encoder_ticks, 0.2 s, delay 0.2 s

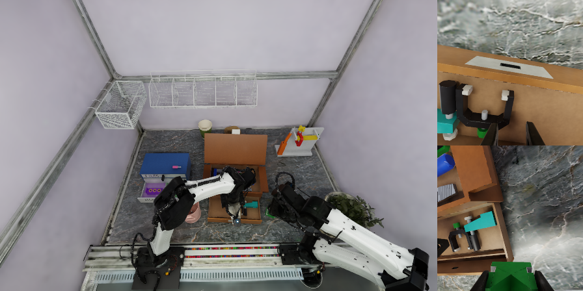R joints 46 49 40 -58 8 65, 152 -181 120, 37 20 -91, -31 -90 -32, 40. L joints -57 113 84 -62 3 117, 189 -8 52, -8 -2 -100, -12 99 -1, 25. Camera -115 52 888, 63 0 -77, -1 -100 -1
2567,2601,2506,1392,2136,2787,40,1402,3338,3007,1342,2083,3376,25

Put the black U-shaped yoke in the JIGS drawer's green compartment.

2567,2601,2506,1392,2136,2787,0,1396,3354,2982,1393,2089,3365,24
